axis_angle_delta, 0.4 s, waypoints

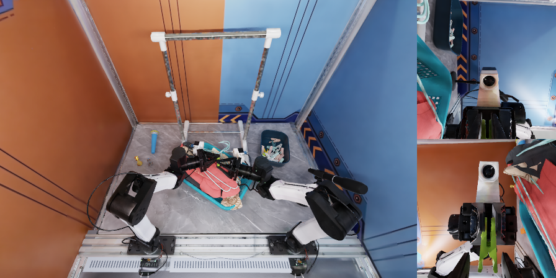R 283 9 214, 33 94 -2, -3 -2 -100, 35. L 325 19 210, 27 -96 -1, 5 0 100, 11. Camera -127 57 878, 64 0 -76, 0 -100 0

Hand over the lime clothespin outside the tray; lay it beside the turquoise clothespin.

right position: -0.8 -7.9 -0.1; rotation: -0.17 0.19 -0.97 1.6; gripper: 3.6
left position: 0.5 9.7 0.3; rotation: 0.77 -0.29 0.57 7.7; gripper: 0.0
